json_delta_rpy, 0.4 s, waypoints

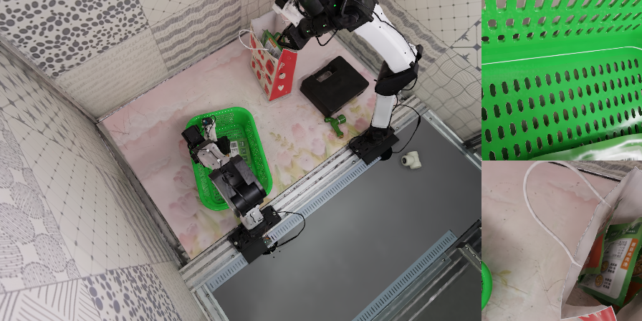R 399 -88 361, 60 22 -77, 31 -95 -3, 30. L 344 216 31, 26 -53 -81, -50 -79 36, 60. Camera -15 389 1033, 24 -19 -95, -59 -81 1

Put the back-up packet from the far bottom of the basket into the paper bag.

{"right": {"position": {"x": -0.1, "y": -0.1, "z": 0.2}}, "left": {"position": {"x": -5.4, "y": -2.6, "z": 1.1}, "rotation": {"roll": 0.7, "pitch": 0.9, "yaw": 0.5}}}
